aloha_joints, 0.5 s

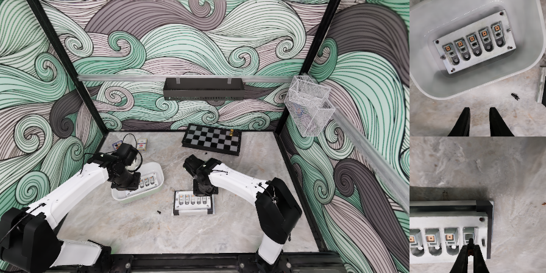R joints 45 99 74 -56 8 44, 258 -75 104, 21 1 -98, 2 -100 0, 7. L joints -16 80 64 -63 -4 -17, 262 236 142, 20 0 -98, 1 -100 0, 23. Camera -123 -65 854, 69 -1 -72, 0 -100 1
[-0.284, 1.389, 1.115, -1.104, -0.065, -0.298, 0.25, 0.791, 1.728, 1.288, -0.985, 0.139, 0.760, 0.08]

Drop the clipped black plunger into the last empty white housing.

[-0.284, 1.389, 1.115, -1.104, -0.065, -0.298, 0.25, 0.791, 1.734, 1.264, -0.944, 0.136, 0.759, 0.00]
